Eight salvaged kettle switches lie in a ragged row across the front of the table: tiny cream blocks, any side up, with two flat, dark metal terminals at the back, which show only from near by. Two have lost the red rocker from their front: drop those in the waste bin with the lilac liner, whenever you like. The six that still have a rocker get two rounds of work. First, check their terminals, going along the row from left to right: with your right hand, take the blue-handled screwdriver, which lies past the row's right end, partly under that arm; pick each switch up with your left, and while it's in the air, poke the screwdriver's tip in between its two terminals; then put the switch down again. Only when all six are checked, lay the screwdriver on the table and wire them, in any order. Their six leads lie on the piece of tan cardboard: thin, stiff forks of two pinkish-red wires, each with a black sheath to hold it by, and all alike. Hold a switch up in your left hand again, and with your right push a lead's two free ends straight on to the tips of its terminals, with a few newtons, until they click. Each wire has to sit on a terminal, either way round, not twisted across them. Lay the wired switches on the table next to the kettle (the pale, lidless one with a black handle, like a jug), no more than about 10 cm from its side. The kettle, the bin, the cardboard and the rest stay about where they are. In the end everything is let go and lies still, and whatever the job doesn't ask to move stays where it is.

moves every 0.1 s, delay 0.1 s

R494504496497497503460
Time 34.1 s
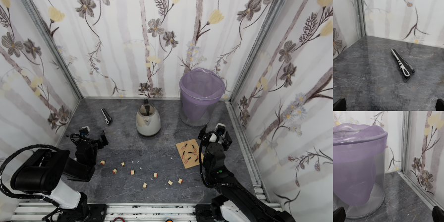C549 R565660362534508594594504466097 L401689371476520595596493525096

R488508491495494506460
R480512485491490510465
R476515482489488513485
R472521479484487515493
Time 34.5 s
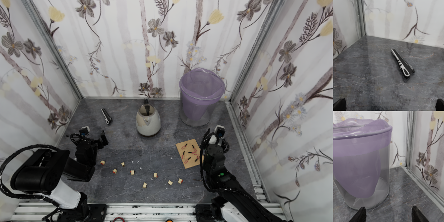C549 R559663357524517596596509475043 L401689371476520595596493525096

R470523478481486517500
R467526474477487518500
R466529470473488519500
R460535463467489519500
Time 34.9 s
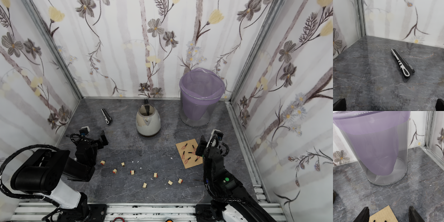C549 R549668351506535593597520486043 L401689371476520595596493525096

R459538458463491520500
R456542453458495518500
R458545450455499514500
R459543449455505509500
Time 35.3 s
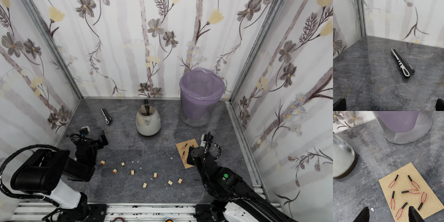C549 R532680336486571569594531487043 L401689371476520595596493525096

R462539450457510506500
R467533454462515501500
R470529456466518498500
R473525459471520494500
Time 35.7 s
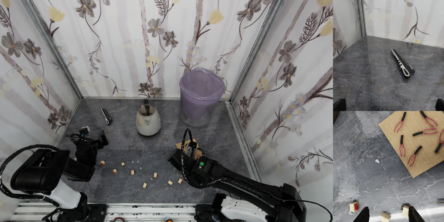C549 R520691325491591540593522471043 L401689371476520595596493525096

R475521461475521491500
R481518466480520489500
R487515470483519488500
R498508479489514491500
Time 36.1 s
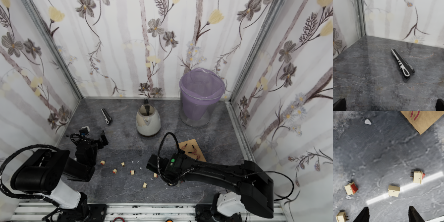C549 R508698315503598520588507454043 L401689371476520595596493525096

R506502487493510493500
R512498492496506494500
R511497494497504495500
R509497495498502495500
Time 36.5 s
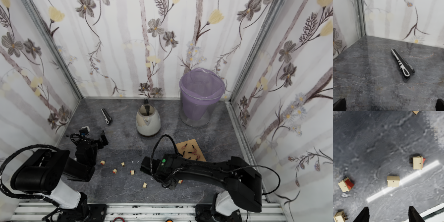C549 R508699313507599516585503447043 L401689371476520595596493525096

R509497496498502495500
R508498497499501496500
R506500497499500496500
R505501498
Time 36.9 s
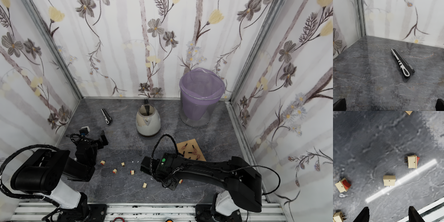C549 R509698312510598514584500446043 L401689371476520595596493525096

R502501499
hold
hold
hold
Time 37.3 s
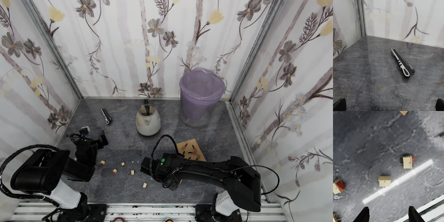C549 R510699312512598514584497446043 L401689371476520595596493525096

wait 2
R499508503
R499516504501501501500
R498524505
R499529504
R499530505
R499527506
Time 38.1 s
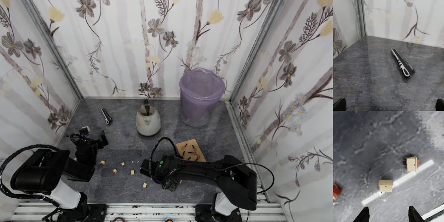C549 R509706312512598513584497446043 L401689371476520595596493525096

R500521506
R501518506
R502516506
R503516505
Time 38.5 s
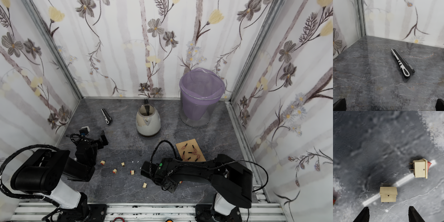C549 R509711313511598514584498445043 L401689371476520595596493525096

R504515505
R504512505
R504512505
R505513504
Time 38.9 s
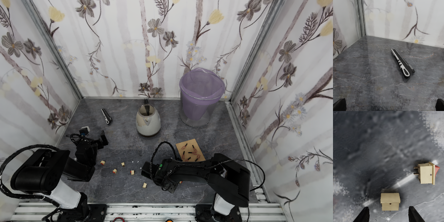C549 R509713313510598514584499445043 L401689371476520595596493525096

R506513503
R506510503
R504507503
R504505503
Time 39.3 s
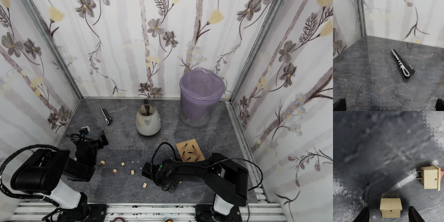C549 R509715314510598514584499445043 L401689371476520595596493525096

R505505503
R506505502
R506505502
R505504502500499499460
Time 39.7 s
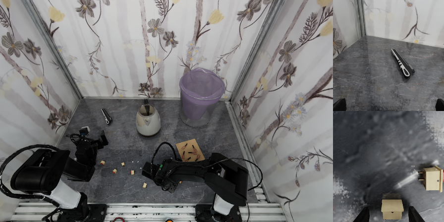C549 R510716314511598514584499445032 L401689371476520595596493525096

R503502501500499499460
R501501501500500500479
R501501501500500500481
R501501500500500499481
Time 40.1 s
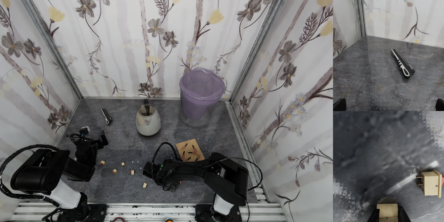C549 R510716314511598514584499446021 L401689371476520595596493525096

R501500500500500499481
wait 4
R502485501
R502469502
R507444512501502504490
R509424521503502510490
R516414529505504513490
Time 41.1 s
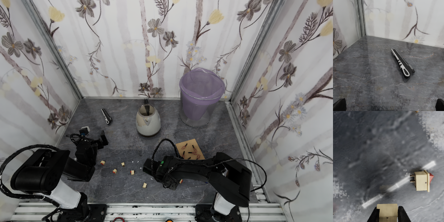C549 R511705318508598515582502443021 L401689371476520595596493525096

R521416529505504513490
R524422529505504511490
R525425529505504511490
R523424529507503511490
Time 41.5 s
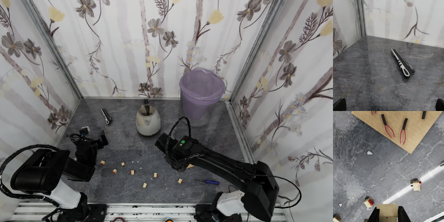C549 R519680332498597523575517436021 L401689371476520595596493525096

R521423530509502512490
R520422530510501511490
R519422530512500511490
R518423531513499509490
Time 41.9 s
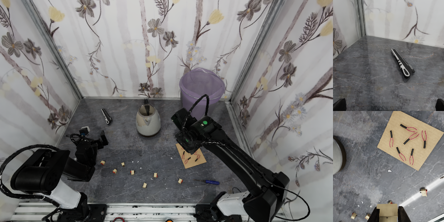C549 R527656345491593535566532432020 L401689371476520595596493525096

R516428532513498508490
R517435539513498506490
R518440544515499505490
R519450554517499504490
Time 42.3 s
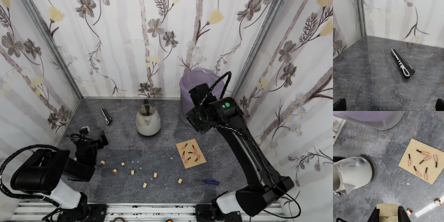C549 R537635362490586549560545434020 L401689371476520595596493525096

R519458562518499503490
R518471572520497502490
R516476581524496501490
R514481586527494500490
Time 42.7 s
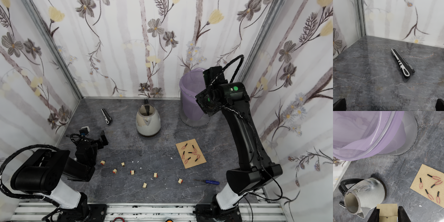C549 R546633380494583556558548435020 L401689371476520595596493525096

R513480590530493499490
R513481592531492498490
R513481593532492497490
R509477583530492496490
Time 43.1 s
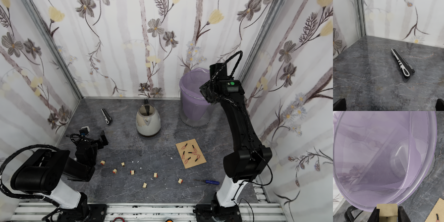C549 R556639408497572570562556445021 L401689371476520595596493525096

R506472572529492496490
R499464548525492498490
R494455530522493500490
R491449517520494501490
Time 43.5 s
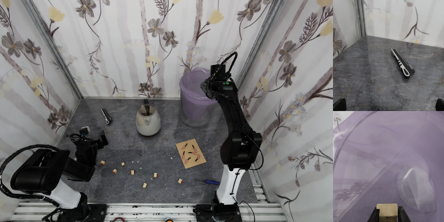C549 R559644420498567574566557451021 L401689371476520595596493525096

R490450512518495502490
R491456510516495502490
R491459508515495502490
R492463507514496502490
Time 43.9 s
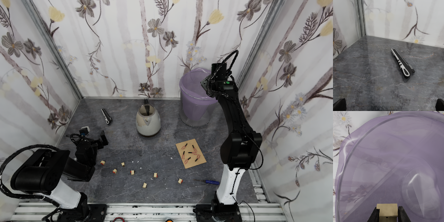C549 R558640422496562578566560456021 L401689371476520595596493525096

R494470505511497501490
R496476501508498501490
R498481499505499500490
R499486497503500500490
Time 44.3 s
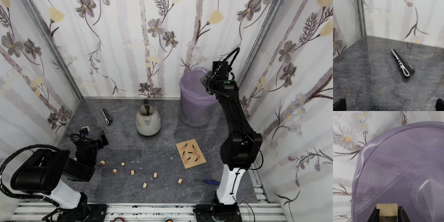C549 R557634424493555583567564462021 L401689371476520595596493525096

R499493498
R500500498
R501504499
R501505500
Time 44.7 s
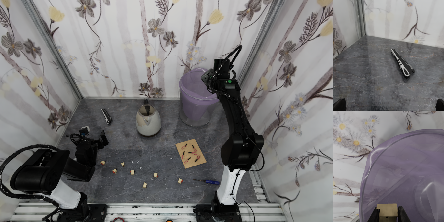C549 R557631423493553584567565464021 L401689371476520595596493525096

R501505500
R500505500
R500505500
R500505500
R501505500
R501505500
R500505500
R500505500
R500504500
R500504500
R500504500499500500521
R500503500499500500520
R500503500499500500517
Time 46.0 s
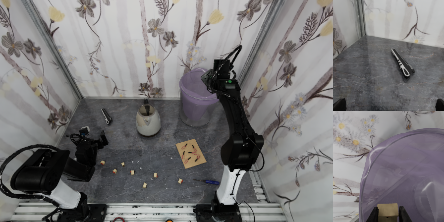C549 R557631423493554584567565464039 L401689371476520595596493525096

R500503500
R500503500
R500502501
R490500486498497498500
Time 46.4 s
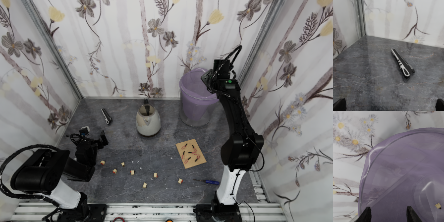C549 R557632423493554584567565464039 L401689371476520595596493525096

R480497471496493495500
R470493451493488492500
R464483437493484490500
R464479430493482488500
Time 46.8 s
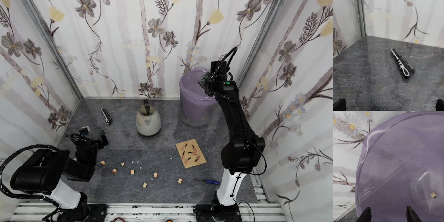C549 R549632413489560579573559466039 L401689371476520595596493525096

R465483428492481487500
R465493428489479486500
R466501429487479486500
R467504429487477485500
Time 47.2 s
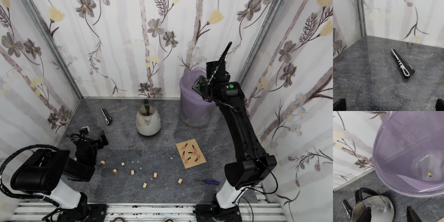C549 R535625389479568570586547481039 L401689371476520595596493525096

R467501428489476485500
R467504428491474486500
R467508428493472486500
R468522433493472486500
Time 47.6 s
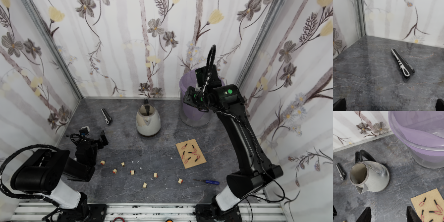C549 R524624370471575560593536500039 L401689371476520595596493525096

R468536438492471485500
R469549447492472485500
R470554454493472485500
R471555460495472486500
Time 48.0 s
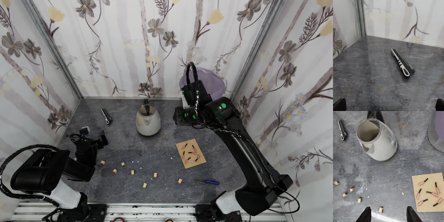C549 R513640348468586540593521529039 L401689371476520595596493525096

R470552465498472488500
R468550468500472490500
R468550468500472491500
R467550469500472491500
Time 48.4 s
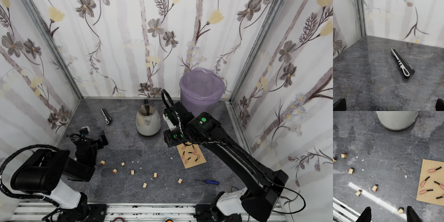C549 R505657337470591527585513552039 L401689371476520595596493525096

R467550469500471492500
R467553469500471491500
R466558469499471490500
R466561468499471489500
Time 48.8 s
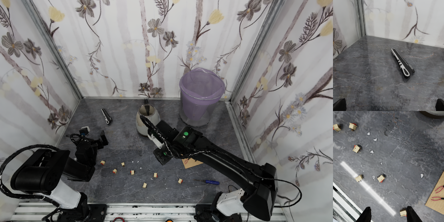C549 R496673326472595517566506575039 L401689371476520595596493525096

R467560468499471490500
R469560468499472490500
R470560468499472490500
R476557473499478492500
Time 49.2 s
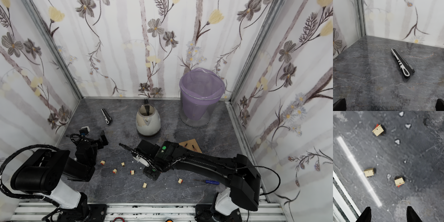C549 R485693314481598507539501592039 L401689371476520595596493525096

R482554477500483493500
R491536487500490496500
R496520493500495498500
R501509498
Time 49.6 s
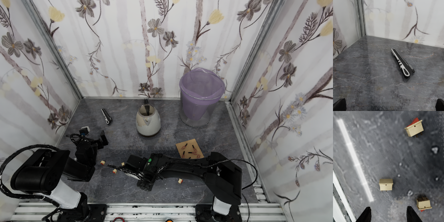C549 R480703310483598505529500596039 L401689371476520595596493525096

R504508497
R506508496499498497500
R508509496499499496500
R507508496499499496500
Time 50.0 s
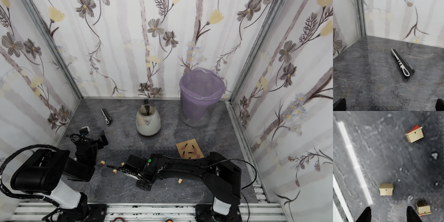C549 R480703310482598506529500596039 L401689371476520595596493525096

R505506497499499497500
R504504497
R504503498
R503502498
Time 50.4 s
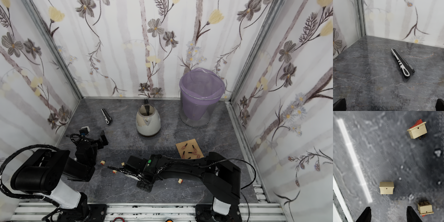C549 R481704309483598505528500596039 L401689371476520595596493525096

R503502499
R502501499
hold
hold
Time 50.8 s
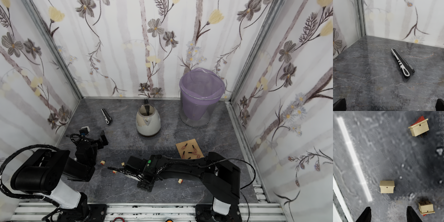C549 R481704309484599505528500596039 L401689371476520595596493525096

hold
hold
hold
R497509500
R494516500500501500500
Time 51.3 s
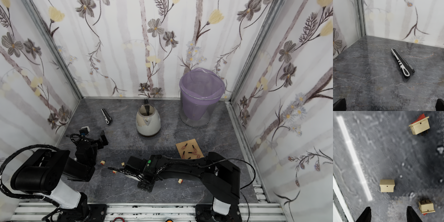C549 R482705309485599505528500596039 L401689371476520595596493525096

R494517500
R492516502
R491511503501502503500
R490510504501502504500
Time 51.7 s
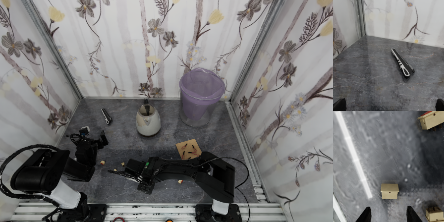C549 R481711308488599504527500596039 L401689371476520595596493525096

R491510503501502504500
R492509503501502503500
R492505503501502503500
R492505503501502503500
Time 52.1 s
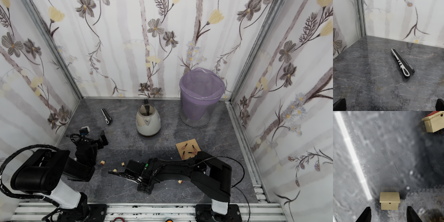C549 R481714309487599504527500596039 L401689371476520595596493525096

R493506502501502503500
R493507502500502503500
R495506502500502503500
R495502502500502503500
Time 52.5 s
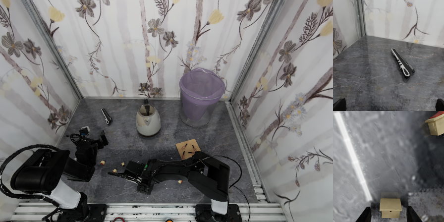C549 R480716309487599504527500596039 L401689371476520595596493525096

R495500503501503503500
R495499503501503503500
R495499503501502503500
R495499502500502502500
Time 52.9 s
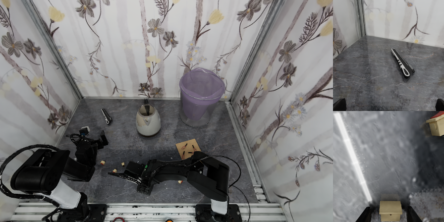C549 R480716309486599504527500596039 L401689371476520595596493525096

R496499502500502502461
R497499502500502501461
R498499502500501501481
R498499501500500501481
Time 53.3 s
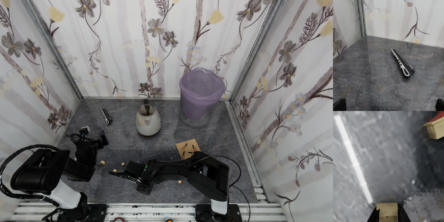C549 R479716309485599504529500596020 L401689371476520595596493525096

R499499501500500500481
hold
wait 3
R501482503
R503464506500501500490
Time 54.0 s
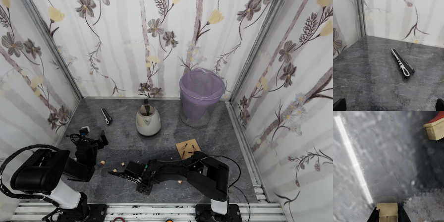C549 R479715309486599504529500596020 L401689371476520595596493525096

R512440516502504504490
R523421525504508508490
R534413534506513511490
R539415537506515511490
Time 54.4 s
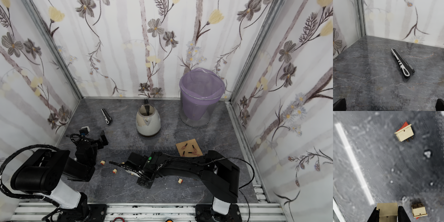C549 R484693318476597510539500592020 L401689371476520595596493525096

R542423538506516510490
R544428538506517508490
R544428538507518508490
R544427537508518509490
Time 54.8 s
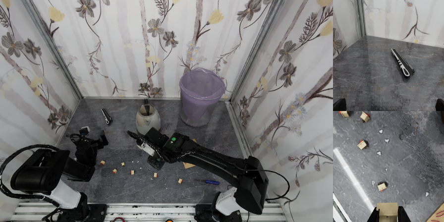C549 R495670333469592523558499582021 L401689371476520595596493525096

R544426537509518509490
R545426537509519508490
R544427537509519508490
R544428538510519507490
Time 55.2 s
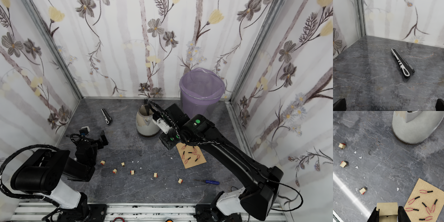C549 R506649346466586538573498569021 L401689371476520595596493525096

R546438543510520506490
R546448549509521505490
R548466559509522505490
R548475565510522505490
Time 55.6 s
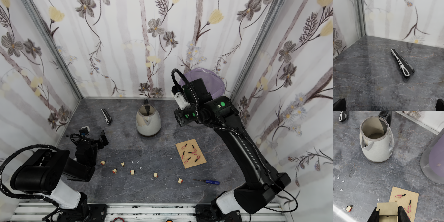C549 R521630363471579554587498549021 L401689371476520595596493525096

R547488571512521505490
R543490579516519506490
R541492584519517506490
R540493587521516505490
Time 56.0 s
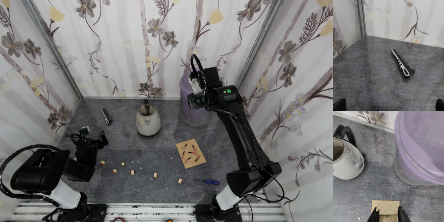C549 R539633388485574565597498525021 L401689371476520595596493525096

R540494588522515505490
R540493588523514504490
R536488579522511503490
R532482569522509502490
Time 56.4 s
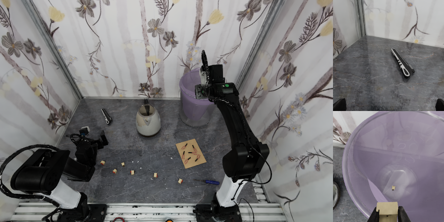C549 R550641410493569572599498512021 L401689371476520595596493525096

R519471545520506502490
R509465525518503501490
R503464513515502501490
R502467509513501501490
